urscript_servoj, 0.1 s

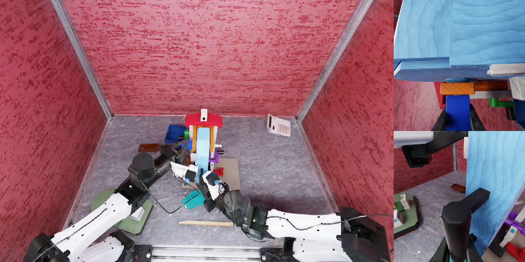R joints 68 72 30 27 24 6, 208 22 201, 71 67 -24, 69 -73 1, 18. L joints -32 60 35 25 10 90, 303 83 312, 75 -66 0, 1 1 -100, 24. Camera -122 37 898, 65 1 -76, 2 -100 1
servoj([1.1842, 1.2596, 0.5190, 0.4783, 0.4139, 0.1104]) # right
rq_move(208) # right
servoj([-0.5553, 1.0438, 0.6163, 0.4293, 0.1730, 1.5736]) # left
rq_move(192) # left

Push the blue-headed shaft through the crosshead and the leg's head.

servoj([1.1842, 1.2596, 0.5190, 0.4788, 0.4161, 0.1104]) # right
rq_move(255) # right
servoj([-0.5630, 1.0464, 0.6132, 0.4359, 0.2086, 1.5733]) # left
rq_move(255) # left
